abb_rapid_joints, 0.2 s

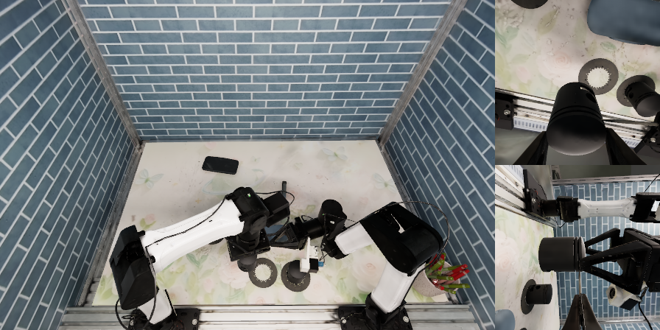R joints 29 103 26 75 -80 -92, 180 -18 157, -32 95 0, 1 0 100, 2. L joints -60 94 86 -83 0 -75, 143 62 173, -1 2 -100, 27 -96 -3, 56. Camera -130 62 889, 64 0 -77, -1 -100 0
T_ROB_R: MoveAbsJ [29.2,102.9,25.9,75.3,-80.2,-91.5], vmax, fine, tool0;
T_ROB_R: g_MoveTo 1.8;
T_ROB_L: MoveAbsJ [-59.7,94.0,85.7,-83.3,-0.1,-75.5], vmax, fine, tool0;
T_ROB_L: g_MoveTo 56.1;

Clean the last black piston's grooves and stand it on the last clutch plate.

T_ROB_R: MoveAbsJ [28.7,103.1,25.9,76.2,-81.7,-90.9], vmax, fine, tool0;
T_ROB_R: g_MoveTo 0.0;
T_ROB_L: MoveAbsJ [-59.7,93.7,85.7,-83.0,0.6,-94.3], vmax, fine, tool0;
T_ROB_L: g_MoveTo 15.0;
